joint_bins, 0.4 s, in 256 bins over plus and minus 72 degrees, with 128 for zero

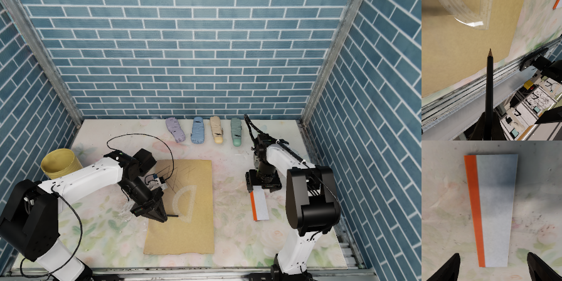R joints 5 101 70 -59 0 5, 308 -277 61, -2 0 -100, 0 -100 0, 75. L joints -31 94 66 -66 45 -25, 174 67 129, -40 -58 -71, 8 -80 60, 6. Camera -140 -72 862, 66 -2 -75, -2 -100 1

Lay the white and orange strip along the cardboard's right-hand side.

128 132 118 142 128 128 208 128 128 128 128 128 128 0
